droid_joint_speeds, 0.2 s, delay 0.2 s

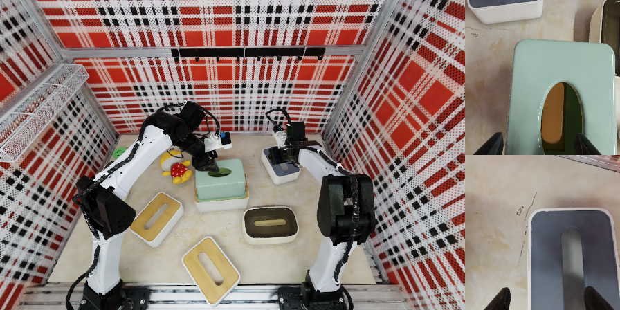R joints 3 111 83 -27 -8 -13, 499 -256 128, 58 17 -80, 30 -95 1, 63. L joints -30 124 130 -74 26 47, 389 -3 222, 7 -54 -84, -99 -13 0, 57. Camera -53 -65 795, 64 0 -77, -1 -100 -1

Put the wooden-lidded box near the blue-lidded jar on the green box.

[0.00, 0.00, 0.00, -0.01, 0.00, 0.00, 0.33, 0.03, -0.68, -0.89, 0.35, -0.16, -0.34, 0.33]
